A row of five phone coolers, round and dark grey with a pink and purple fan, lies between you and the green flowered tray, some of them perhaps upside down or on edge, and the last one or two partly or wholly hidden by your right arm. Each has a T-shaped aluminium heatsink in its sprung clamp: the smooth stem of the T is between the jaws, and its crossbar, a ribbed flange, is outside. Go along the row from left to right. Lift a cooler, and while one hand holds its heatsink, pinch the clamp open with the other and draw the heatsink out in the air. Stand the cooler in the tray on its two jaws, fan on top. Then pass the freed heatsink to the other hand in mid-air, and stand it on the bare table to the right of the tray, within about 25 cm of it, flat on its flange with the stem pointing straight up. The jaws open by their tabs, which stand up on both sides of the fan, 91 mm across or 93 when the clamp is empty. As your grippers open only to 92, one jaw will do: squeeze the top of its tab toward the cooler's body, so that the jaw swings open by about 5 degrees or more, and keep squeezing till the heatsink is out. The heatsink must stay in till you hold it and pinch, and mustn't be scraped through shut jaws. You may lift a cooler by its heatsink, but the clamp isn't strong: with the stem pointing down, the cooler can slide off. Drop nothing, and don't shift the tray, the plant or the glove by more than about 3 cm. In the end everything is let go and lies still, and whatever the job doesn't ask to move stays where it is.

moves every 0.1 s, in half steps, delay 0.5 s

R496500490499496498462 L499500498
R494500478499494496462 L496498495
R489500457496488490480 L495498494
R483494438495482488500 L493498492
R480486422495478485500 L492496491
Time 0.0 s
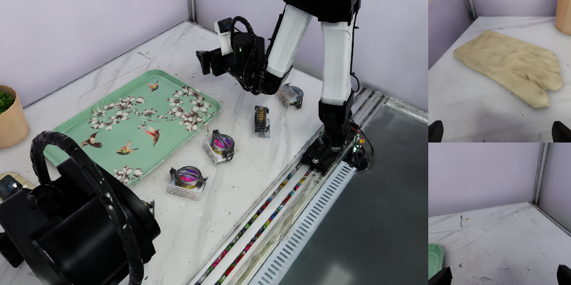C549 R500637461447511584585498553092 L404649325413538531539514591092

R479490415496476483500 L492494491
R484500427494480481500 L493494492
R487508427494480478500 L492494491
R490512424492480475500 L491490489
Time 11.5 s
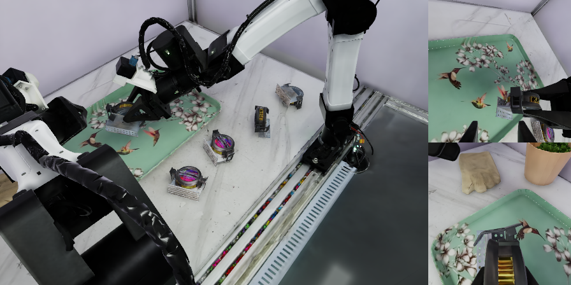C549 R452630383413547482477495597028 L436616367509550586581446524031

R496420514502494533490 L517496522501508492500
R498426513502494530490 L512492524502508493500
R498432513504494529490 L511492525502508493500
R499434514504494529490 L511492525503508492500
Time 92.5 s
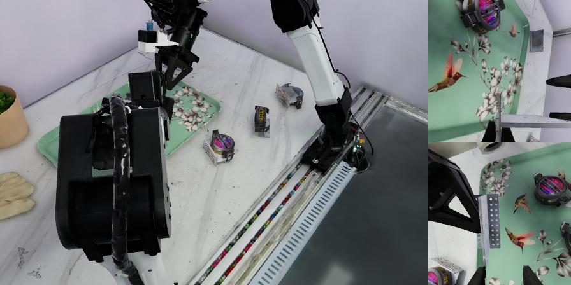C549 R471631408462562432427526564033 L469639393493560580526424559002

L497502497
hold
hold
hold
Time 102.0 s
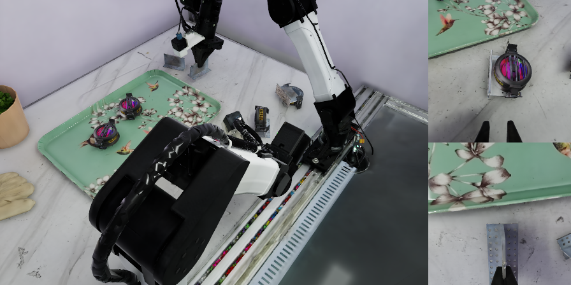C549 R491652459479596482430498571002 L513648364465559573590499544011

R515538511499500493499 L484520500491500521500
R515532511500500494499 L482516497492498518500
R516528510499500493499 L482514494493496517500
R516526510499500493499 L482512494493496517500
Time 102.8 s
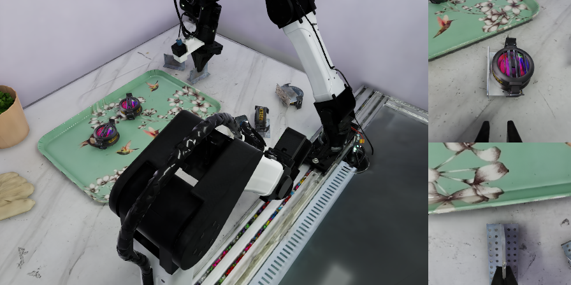C549 R490657460479596482430497571002 L513652365462558572591508542011

R507508505 L490506495495498507500
R503506500 L495504497
R503506500
R503506500
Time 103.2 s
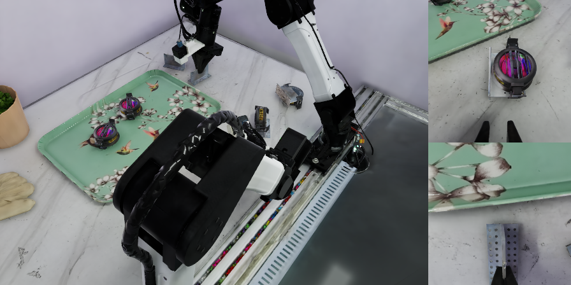C549 R491658460480596482429498571002 L512652366460558571590510542011

R503506500
R503506500
R503506500
R503506500
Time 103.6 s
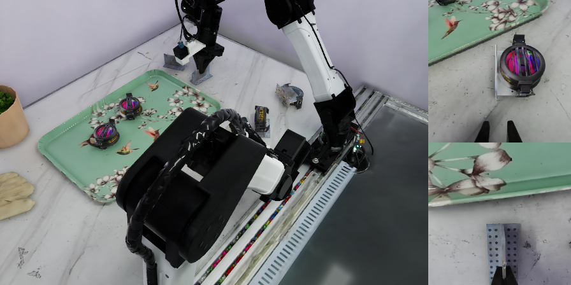C549 R492659461481597482429499571002 L511653365457558570589515543011

R503502500499500498529 L497500505
R502500499500500500529 L495502510
R500498500500500500520 L489506520
R496488498 L487510527502498499500
R493472498 L485520534
R493462498 L489526539
R493438498 L494526539502504496500
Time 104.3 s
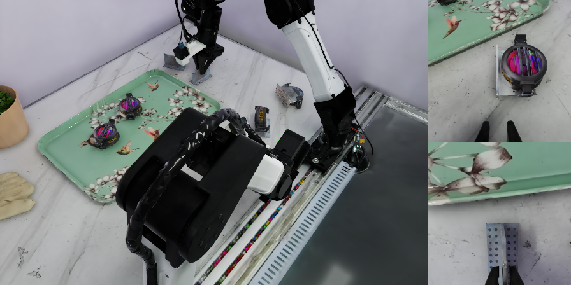C549 R492660461481597483429499571020 L510653365456558569589516543011

R494414500 L499524538502506493500
R493394492497510503500 L505518533503508492500
R496388480494520500500 L509514529503508492500
R499404462489534494500 L514508519503508492500
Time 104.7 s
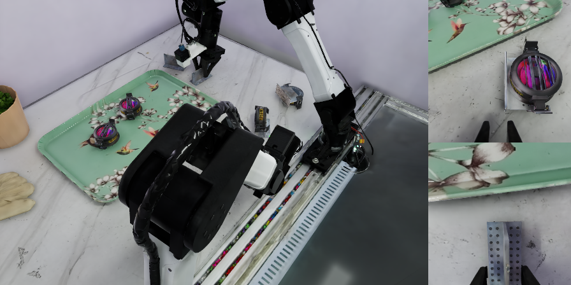C549 R493661461482597483429500571030 L505655368453557568587518546011

R497418447487544491500 L516508513501508492500
R494426441488550489540 L518506508501506492500
R488422437489554491540 L517506507501506492500
R483416438491556492540 L517506507501506492500
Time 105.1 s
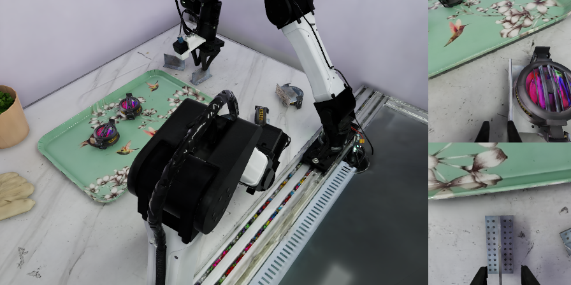C549 R492654462482597483430499572030 L502658373452556567587519546011

R486418438491558492524 L517506507501506492500
R489424438489560491514 L514506507501504492488
R489426438489560491500 L508506503500504494488
R490428437488558492500 L504504502
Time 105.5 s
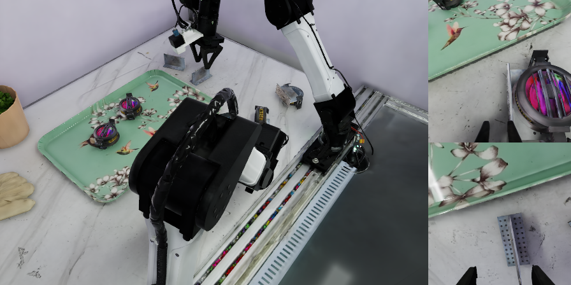C549 R493650458487597480446510584059 L502659374452556568587518546011

R491428434487558491500
R491428434487560491500 L497494497
R489428433487560491500 L497486497
R486426432486560493500 L496474495
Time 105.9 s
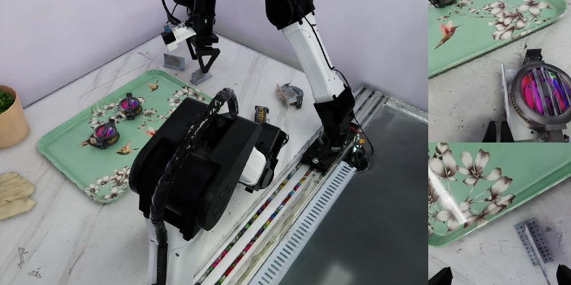C549 R491646451489597479470517594092 L504659375455557569588516544001

R486424432488560495500 L496460495
R485422431486560496500 L493444498501496502500
R487424430483560496500 L493428501503496500500
R487428427482560494500 L483424502506492500500
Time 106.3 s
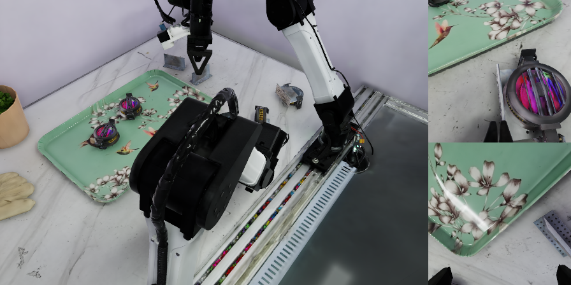C549 R491643444492597477498523597092 L504659375457557570589514543000

R488430428482560494500 L472426498506488500500
R488430425482558494500 L456434495506480500500
R488428425483558496500 L446440496507476502500
R490428427483560496500 L442442497510472502500
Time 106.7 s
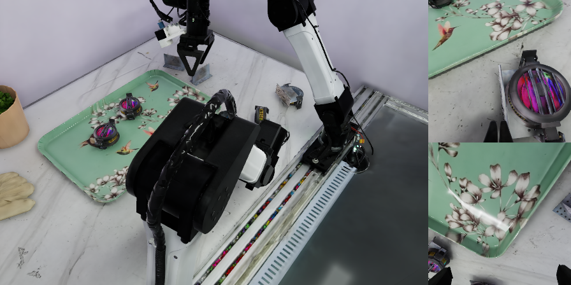C549 R489639438494597475526526593092 L504657375457558569589516543000

R490428427483560496500 L436444497511470504500
R488428428482560494500 L439446497511470504500
R488430428482560494500 L441448496514472504500
R488430428482560494500 L446450496514474504500
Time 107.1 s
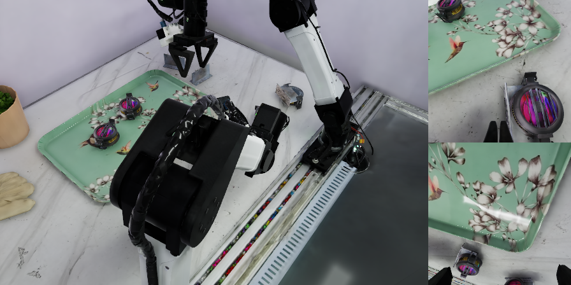C549 R488636431494596472552527581092 L502649376455558568587514547000

R491430428482558494500 L449452493514476504500
R490428430483558496500 L454452495514476504500
R490428430482558494500 L456452495512478505500
R490430430480560496500 L461454497512480505500
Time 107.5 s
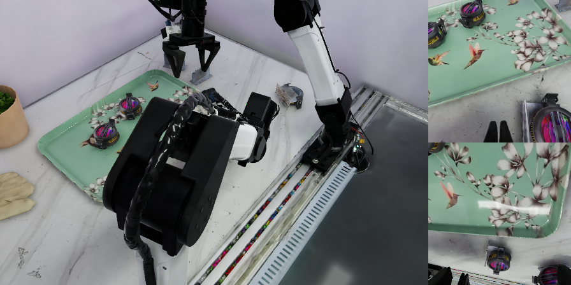C549 R487633423493595469574526562092 L494645378447557563582513556000

R490432430480560496500 L464456495512480505500
R491432431482560497500 L466460495510482505500
R486430432482558497500 L468462493510484505500
R485430434483556499500 L471466494508484506500
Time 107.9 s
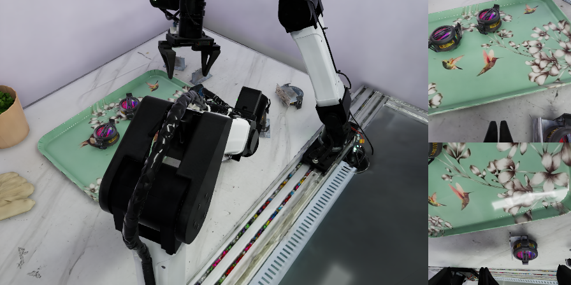C549 R486630417492594466588523542092 L489643378442555560577511563000

R486434438483552499500 L474470491507486505500
R491440450486540502500 L478470493507488505500
R490452458490530506500 L479472491505490506500
R490462464491520508500 L481474490505490506500
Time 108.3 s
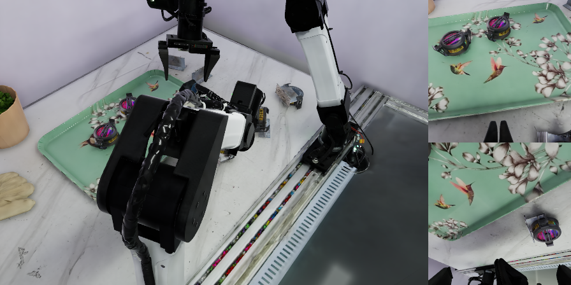C549 R485626408490592463598515511092 L485640379438554558572509569000

R490466464494514511500 L482474492505490506500
R488466465495510512500 L482472492505490506500
R488464465495510512500 L483472493505490506500
R490462467493508514500 L482474492505492506500
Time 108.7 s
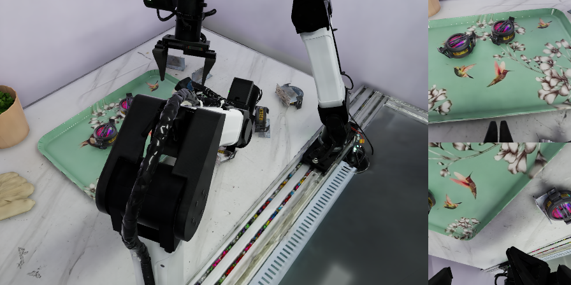C549 R484624402487592462599509489092 L483639379437553556570508571000

R489460469495508515500 L485478492505492506500
R492456472495504515500 L489482494504496505500
R492452475496502517500 L493484495
R493450477496502517500 L495486494
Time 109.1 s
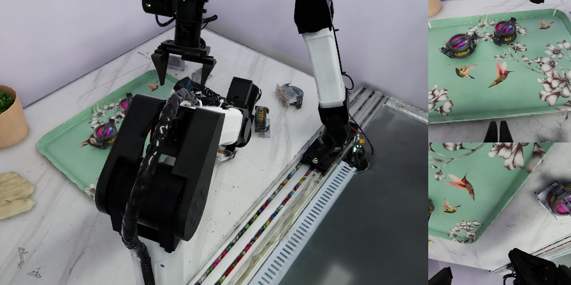C549 R484626400487592462598506481092 L483639379436553556569508572000

R493450477495500515500 L496488495
R495450476496500514500 L496492495
R495450476496500514500 L497500497
R496454480496500514500 L497504497
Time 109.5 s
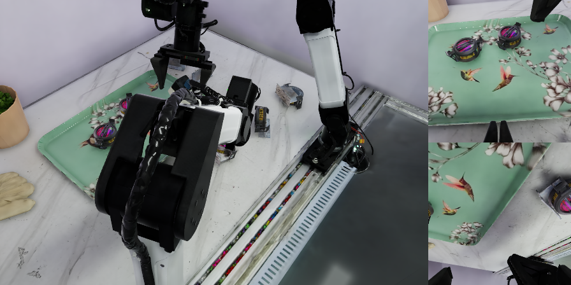C549 R483627399487591462597505478092 L481638379434551555567509574000

R495464488496500511500 L500506497
R495482497498500507500 L500506497
R496496501 L500506497
R497504503 L500506497
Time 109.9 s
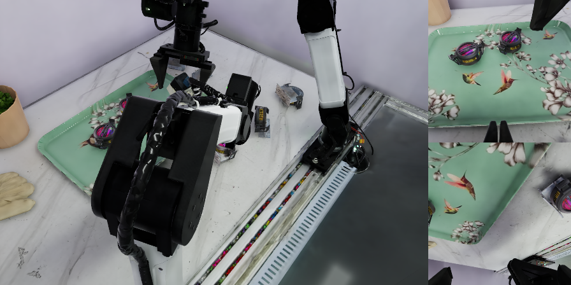C549 R483626398485591462597506477092 L481635379433549555567507574000

R497504503 L500506497
R497504503 L500504497
R500504503
R500506503
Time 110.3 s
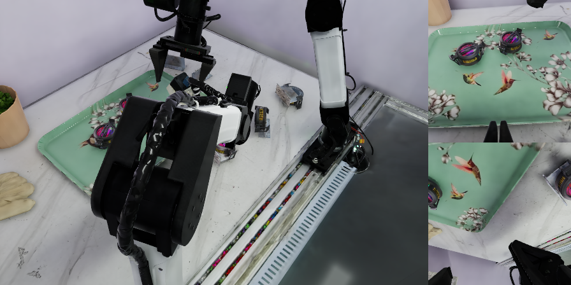C549 R483621396480589460597512477092 L481635379433549555566507574000

R500506503
R500506503
R498506501
R500504500
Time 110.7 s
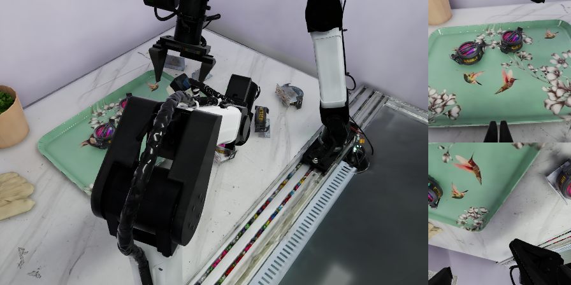C549 R482621396480589460597512477092 L480636378433549555566508574000

R498504501
R498504501
R498504501
R500504500
R498504501
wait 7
R503502500503496500500 L499500498
R504502499503492500500 L495498494
R506504498504486502500 L493498492
R507508496504480502500 L491496492
R512512492507470502500 L488494492
R515516490508464503500 L485494489
R518518487511456504500 L484494487
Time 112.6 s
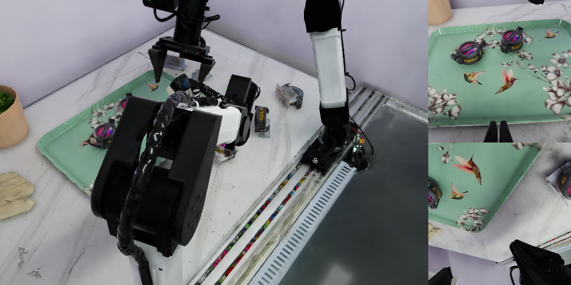C549 R482621396480589460597512477092 L480636378433550555566508574000

R519518486512450505500 L484492487
R522522486512446505500 L484492487
R522522486512444505500 L483492486
R525522486512442505500 L480494483
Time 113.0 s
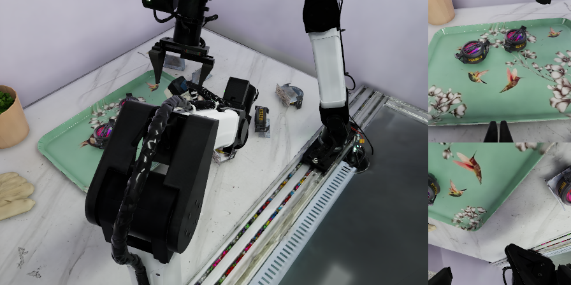C549 R482622395482590460598514487092 L479636376432550554566509574000

R525522486512442505500 L479494481
R526524488512442505500 L477494480
R526524488514442504500 L480492480503502495500
R528528486514442504500 L478492477503504495500
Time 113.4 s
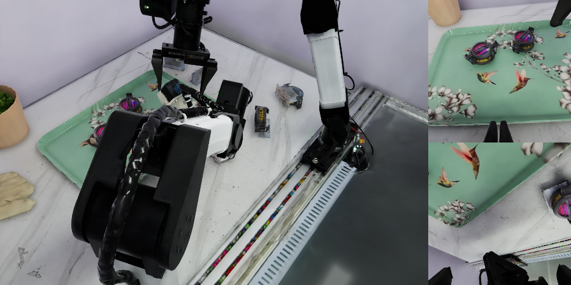C549 R484623394486591461598518506092 L476635372432549554566510575000

R531530487513442502500 L476494476502504496500
R534534487513442500500 L472494471502504496500
R532532488514442501500 L472492474502504496500
R531530489514442501500 L475492474502506496500
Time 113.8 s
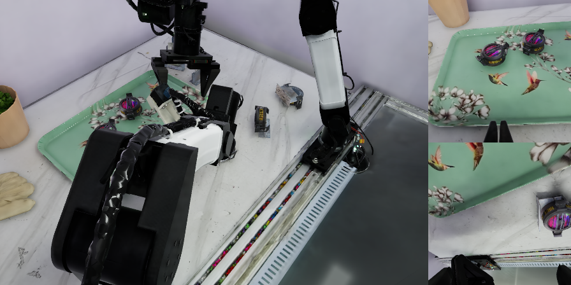C549 R485625392492593463591522536092 L471633367431549553565510575000

R531530489513442502500 L473492475502506496500
R529528491513442502500 L475494474502506496500
R529528491514442504500 L473494475500506497500
R526524491514442507500 L476494476500508497500
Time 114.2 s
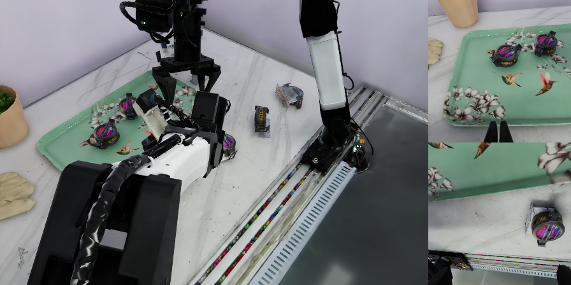C549 R487628390497595468576523561092 L466631360430548553564509576000

R526522491514442507500 L476494478499508496500
R525516492513442509500 L480494480499508496500
R523510493512444511500 L480494483499508496500
R523508493513444512500 L483500480497508497500
